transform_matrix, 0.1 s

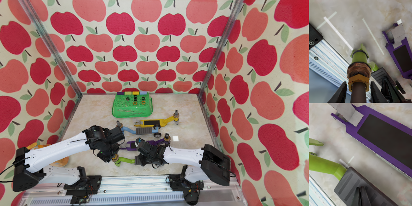R 125 -28 51, 22 48 -85, 61 -75 -26, 0. L 103 119 148, 0 -7 -100, 84 -54 4, 36. Camera -142 -90 879, 66 -3 -75, -2 -100 2
right matrix: 0.760 0.613 0.216 0.125 0.466 -0.746 0.476 -0.028 0.452 -0.261 -0.853 0.051; gripper: 0.000
left matrix: 0.544 0.839 0.002 0.103 0.837 -0.542 -0.069 0.119 -0.057 0.039 -0.998 0.148; gripper: 0.036

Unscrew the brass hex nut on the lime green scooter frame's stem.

right matrix: 0.780 0.599 0.182 0.116 0.501 -0.771 0.395 -0.050 0.377 -0.217 -0.901 0.032
left matrix: 0.542 0.841 0.001 0.104 0.839 -0.541 -0.060 0.118 -0.050 0.034 -0.998 0.147; gripper: 0.052
